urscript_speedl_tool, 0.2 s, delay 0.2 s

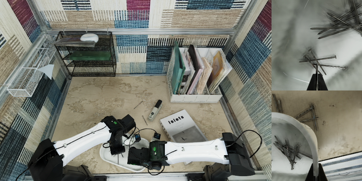R 61 787 203, -4 96 28, 94 13 -32, 5. L -91 794 251, -2 100 -3, 24 -2 -97, 4. Camera 886, 0 78 62, 100 0 0

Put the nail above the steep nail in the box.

speedl(in_tool([0.000, 0.000, 0.000, 0.00, 0.00, 0.00]), a=5) # right
rq_move(255) # right
speedl(in_tool([0.034, -0.093, -0.169, 0.00, -0.03, 0.21]), a=5) # left
rq_move(206) # left
